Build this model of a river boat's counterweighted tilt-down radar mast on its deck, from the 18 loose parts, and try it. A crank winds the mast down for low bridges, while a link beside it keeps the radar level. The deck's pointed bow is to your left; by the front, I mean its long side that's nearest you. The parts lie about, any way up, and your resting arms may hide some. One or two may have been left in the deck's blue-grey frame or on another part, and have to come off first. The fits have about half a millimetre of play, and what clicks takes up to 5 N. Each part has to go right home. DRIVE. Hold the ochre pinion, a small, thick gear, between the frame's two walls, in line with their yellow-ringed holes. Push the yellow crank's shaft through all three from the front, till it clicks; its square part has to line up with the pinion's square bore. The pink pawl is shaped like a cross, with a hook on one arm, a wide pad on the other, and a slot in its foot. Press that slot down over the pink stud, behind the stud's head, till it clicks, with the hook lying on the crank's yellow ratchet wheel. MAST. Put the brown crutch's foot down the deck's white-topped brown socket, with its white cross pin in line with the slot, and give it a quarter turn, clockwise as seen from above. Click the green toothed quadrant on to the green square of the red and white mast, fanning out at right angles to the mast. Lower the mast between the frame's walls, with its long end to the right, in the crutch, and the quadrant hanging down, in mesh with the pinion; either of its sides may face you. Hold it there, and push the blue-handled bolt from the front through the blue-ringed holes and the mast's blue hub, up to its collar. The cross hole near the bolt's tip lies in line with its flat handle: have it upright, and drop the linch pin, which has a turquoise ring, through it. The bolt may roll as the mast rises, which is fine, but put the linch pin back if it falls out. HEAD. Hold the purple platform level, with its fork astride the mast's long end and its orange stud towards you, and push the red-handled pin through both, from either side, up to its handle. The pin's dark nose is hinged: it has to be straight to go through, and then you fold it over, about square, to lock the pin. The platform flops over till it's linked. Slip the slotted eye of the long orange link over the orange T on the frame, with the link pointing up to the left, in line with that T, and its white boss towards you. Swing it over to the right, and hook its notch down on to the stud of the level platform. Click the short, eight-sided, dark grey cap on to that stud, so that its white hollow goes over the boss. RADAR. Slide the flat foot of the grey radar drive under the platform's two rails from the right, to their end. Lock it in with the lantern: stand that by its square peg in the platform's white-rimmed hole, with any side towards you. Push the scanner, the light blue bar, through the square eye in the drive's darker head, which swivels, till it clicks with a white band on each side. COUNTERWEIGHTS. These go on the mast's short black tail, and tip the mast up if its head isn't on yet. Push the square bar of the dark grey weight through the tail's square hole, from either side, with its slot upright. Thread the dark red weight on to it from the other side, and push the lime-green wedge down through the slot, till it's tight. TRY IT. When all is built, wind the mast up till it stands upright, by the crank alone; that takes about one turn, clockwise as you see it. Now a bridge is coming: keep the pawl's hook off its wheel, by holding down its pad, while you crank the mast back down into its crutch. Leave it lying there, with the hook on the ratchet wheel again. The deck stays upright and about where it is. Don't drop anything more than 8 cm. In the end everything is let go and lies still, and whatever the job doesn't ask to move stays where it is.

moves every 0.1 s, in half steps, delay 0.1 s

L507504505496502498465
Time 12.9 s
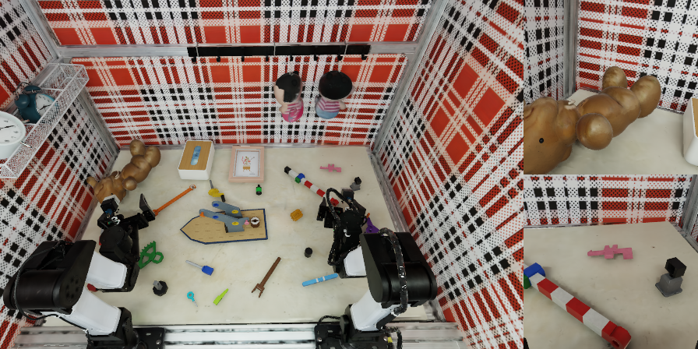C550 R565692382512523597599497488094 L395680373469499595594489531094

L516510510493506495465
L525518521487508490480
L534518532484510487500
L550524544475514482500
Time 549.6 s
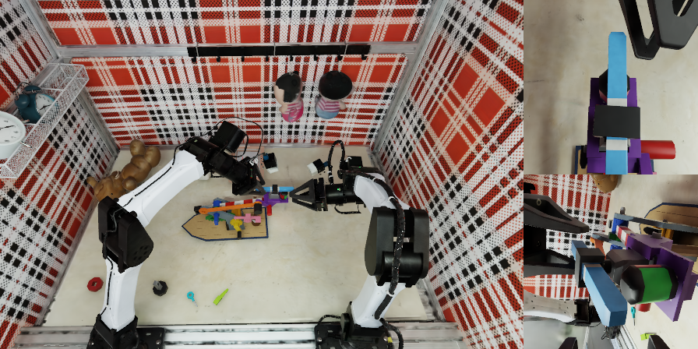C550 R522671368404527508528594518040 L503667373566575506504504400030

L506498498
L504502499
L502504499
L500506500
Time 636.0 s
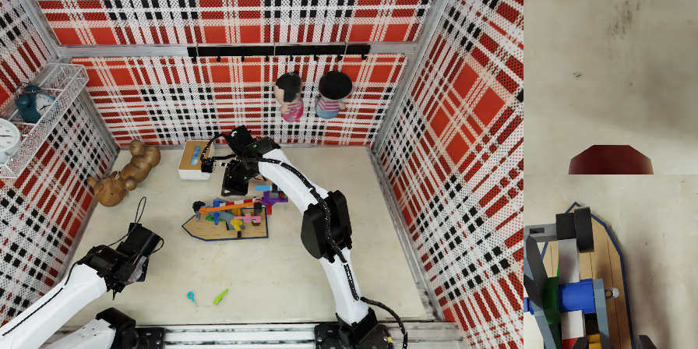C550 R469679381445583507505494600028 L403696327454579541588548507040

L512476537523518518490
L514476535523518518490
L515474537523516515490
L515474537523516515490
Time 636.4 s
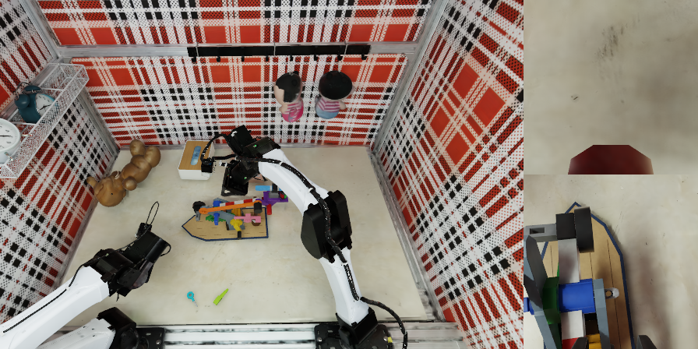C550 R469679381445583507505494600028 L406696330454574550585553499040

L517476536521514513490
L519476536521514513490
L519476536523512512490
L519474536525512511490
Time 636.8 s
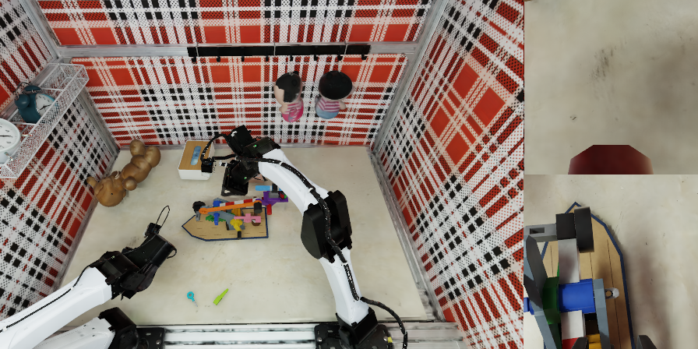C550 R469679381445583507505494600028 L410696333455569557581558493040

L518474534523512509490
L521472535525510508490
L522472533525510508490
L524474535525510508490
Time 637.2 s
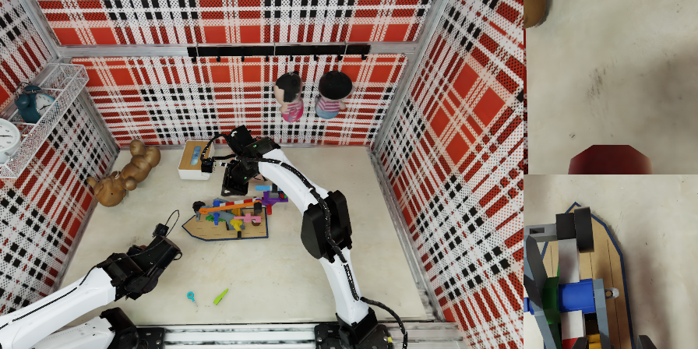C550 R469679381445583507505494600028 L413696335458565563578562488040

L522474533525508505490
L522472533525508505490
L525470534527506504490
L527470532525506502490
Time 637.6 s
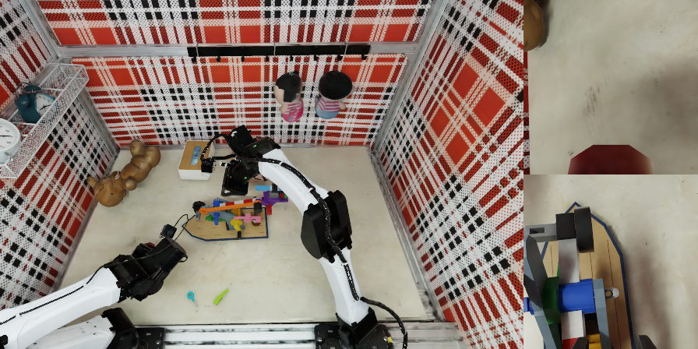C550 R469679381445583507505494600028 L417697338460561568574565485040

L527470532525506502490
L526472531527506501490
L526472531527506501490
L527472529526504500490
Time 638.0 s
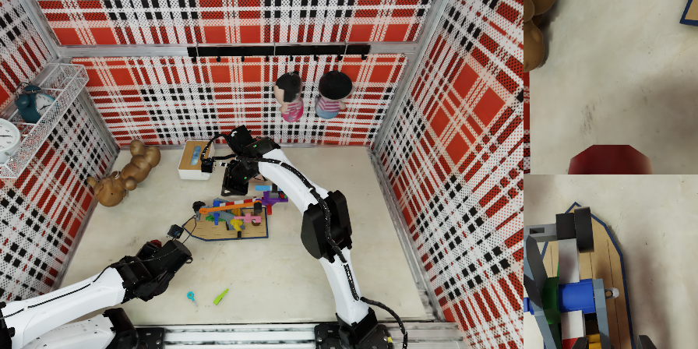C550 R469679381445583507505494600028 L421697340463557573572568483040

L531468531527504498490
L531468531529504497490
L531468531529504497490
L530468530529502494490
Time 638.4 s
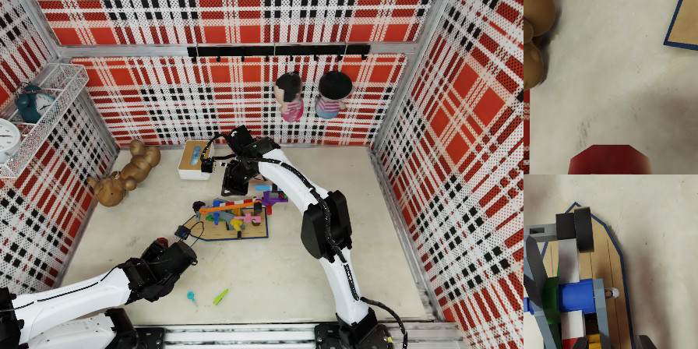C550 R469679381445583507505494600028 L425697342466554577570569482040

L533468530529502494490
L534466529529502491490
L533466527529502491490
L531466528529500491490
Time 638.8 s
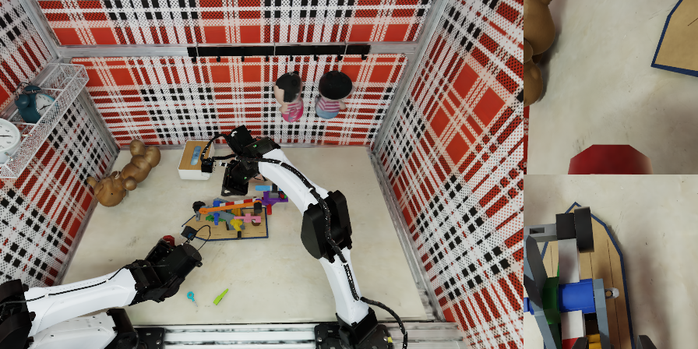C550 R469679381445583507505494600028 L429697344469550581569570483040

L530466527529500491490
L530466527528500490490
L532464526528500487490
L532464526528498487490
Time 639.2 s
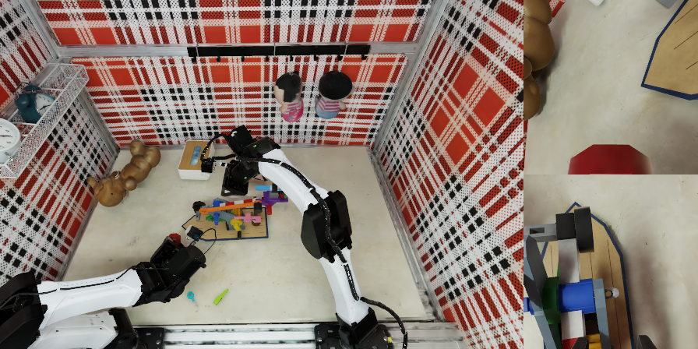C550 R469679381445583507505494600028 L433697346473545585569571484040

L532464523530498486490
L532464523530498486490
L529464523528498484490
L530462524530496483490
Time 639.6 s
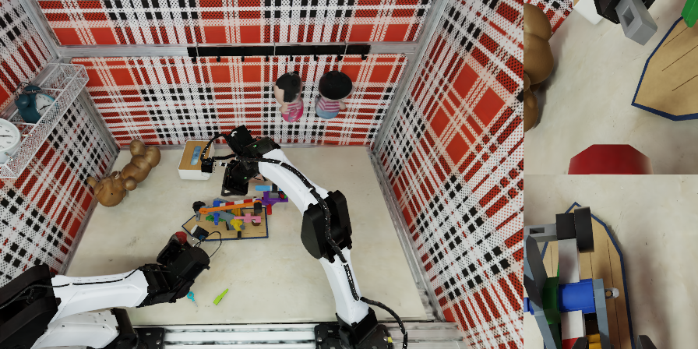C550 R469679381445583507505494600028 L438697348476540588569571486040

L532462523529496481490
L532462523530496480490
L523462518526496481490
L513462515523494484490
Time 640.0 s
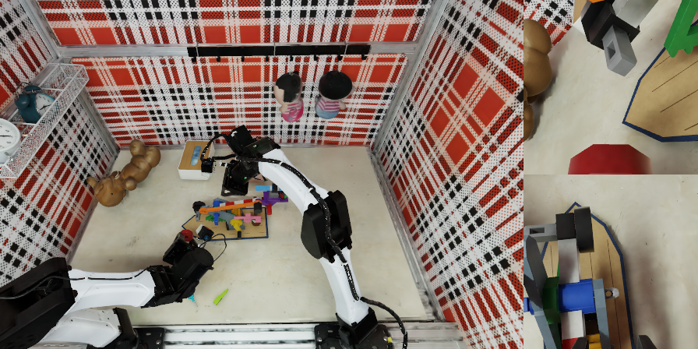C550 R469679381445583507505494600028 L442698350479536591571569489040

L507462512520494486490
L505464509518494487490
L502468509514494488490
L502470509514494488490
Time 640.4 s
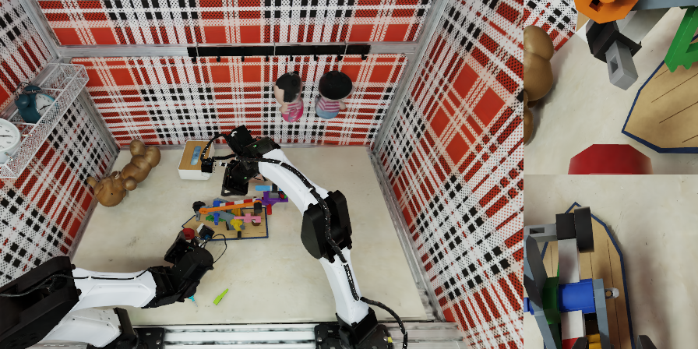C550 R469679381445583507505494600028 L443696350480533592572568491040

L502474509512494490490
L502476506511496491490
L503484503508498494490
L503490503
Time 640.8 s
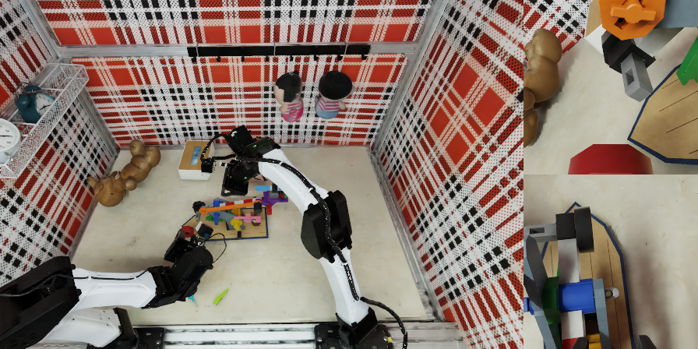C550 R469679381445583507505494600028 L443694351479530593575566496040

L503496500
hold
hold
L510502502502502499490
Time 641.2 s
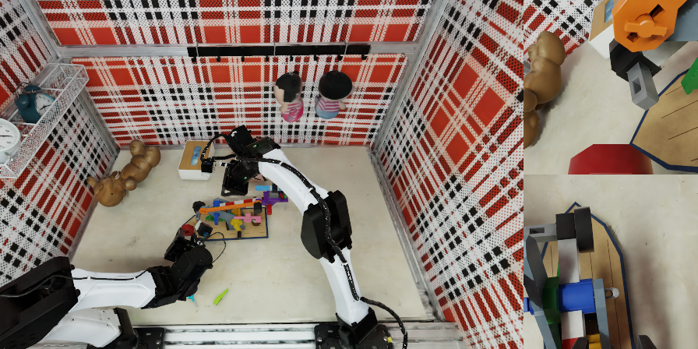C550 R469679381445583507505494600028 L443693351479528593576565498040

L518502506506502495490
L523502509509502492490
L526506510512502493490
L526506512514502491490
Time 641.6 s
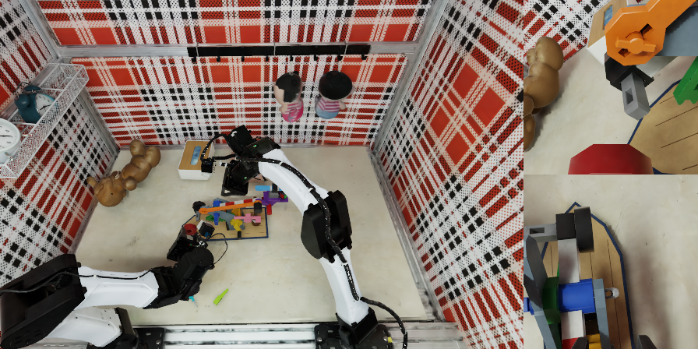C550 R469679381445583507505494600028 L446692352480526595577563499040

L524506514515502490490
L518504522514500491490
L511502529514500491490
L506498529509500492490
